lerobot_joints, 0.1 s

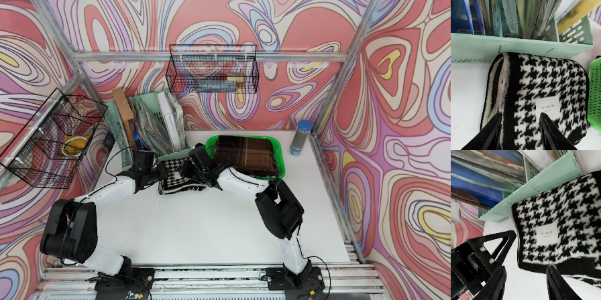R joints 45 116 86 -8 -9 52, 379 116 143, 45 66 -60, 16 -72 -68, 41. L joints -11 91 53 -12 0 -31, 402 225 96, 63 -13 -77, 23 -91 34, 41. Camera -116 -60 888, 63 0 -78, 0 -100 -1
{"right_j1.pos": 45.0, "right_j2.pos": 115.5, "right_j3.pos": 86.0, "right_j4.pos": -7.8, "right_j5.pos": -8.6, "right_j6.pos": 51.8, "right_grip.pos": 44, "left_j1.pos": -11.2, "left_j2.pos": 91.1, "left_j3.pos": 53.5, "left_j4.pos": -12.3, "left_j5.pos": 0.1, "left_j6.pos": -30.9, "left_grip.pos": 44}

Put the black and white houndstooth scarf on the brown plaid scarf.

{"right_j1.pos": 45.6, "right_j2.pos": 119.2, "right_j3.pos": 86.3, "right_j4.pos": -2.6, "right_j5.pos": -6.8, "right_j6.pos": 53.2, "right_grip.pos": 45, "left_j1.pos": -10.3, "left_j2.pos": 88.7, "left_j3.pos": 51.7, "left_j4.pos": -10.1, "left_j5.pos": -0.1, "left_j6.pos": -30.2, "left_grip.pos": 45}
